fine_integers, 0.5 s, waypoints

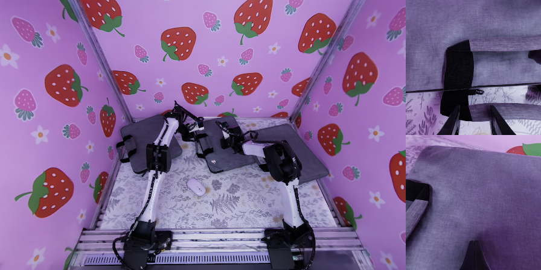R 533 -64 46, 70 32 -63, 41 -91 0, 0. L 539 117 52, 10 -53 -84, -98 -21 1, 34. Camera -123 63 879, 64 0 -77, -1 -100 -1
53324,-6389,4635,-26271,-5703,-12438,0,53931,11722,5218,21102,-17051,6027,3376

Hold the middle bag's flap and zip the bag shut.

52750,-6513,3569,-26567,-5778,-11979,0,53682,11758,4696,21148,-17011,5805,3360
